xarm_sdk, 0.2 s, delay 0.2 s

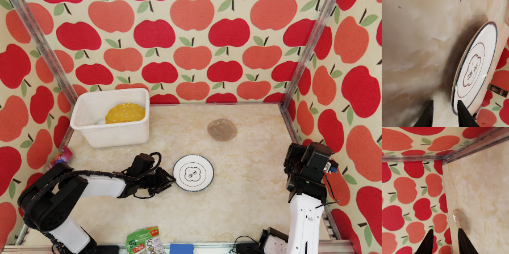R 288 -413 220, 86 -22 -46, -45 11 -89, 32. L 266 33 23, 29 -67 -68, 29 -62 73, 32. Camera -140 -54 858, 64 0 -76, -1 -100 -1
right.set_servo_cartesian([287.8, -412.6, 220.2, -117.4, -0.1, -104.2])
right.set_gripper_position(292)
left.set_servo_cartesian([265.6, 32.7, 23.1, 132.9, 1.1, 24.3])
left.set_gripper_position(289)

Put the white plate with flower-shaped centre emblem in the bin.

right.set_servo_cartesian([287.9, -412.5, 220.2, -117.5, -0.1, -104.2])
right.set_gripper_position(297)
left.set_servo_cartesian([282.1, 8.9, 18.8, 131.8, 0.4, 24.7])
left.set_gripper_position(147)
